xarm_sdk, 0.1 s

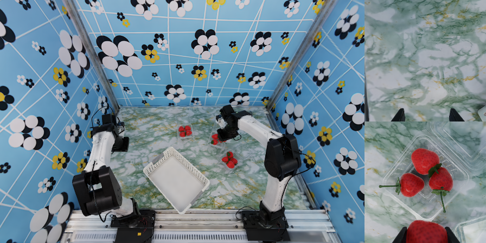R 396 -162 103, 19 6 -98, 34 -94 1, 37. L 300 393 153, 25 8 -96, 4 -100 -7, 46. Camera -117 71 885, 63 1 -77, 0 -100 -1
right.set_servo_cartesian([395.8, -162.3, 102.6, 179.7, -11.6, 20.1])
right.set_gripper_position(336)
left.set_servo_cartesian([299.9, 393.1, 153.3, -175.8, -14.7, 1.5])
left.set_gripper_position(418)

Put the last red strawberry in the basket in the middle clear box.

right.set_servo_cartesian([402.9, -160.2, 73.6, 179.5, -4.4, 26.5])
right.set_gripper_position(303)
left.set_servo_cartesian([299.9, 393.1, 153.3, -175.7, -14.6, 1.4])
left.set_gripper_position(417)
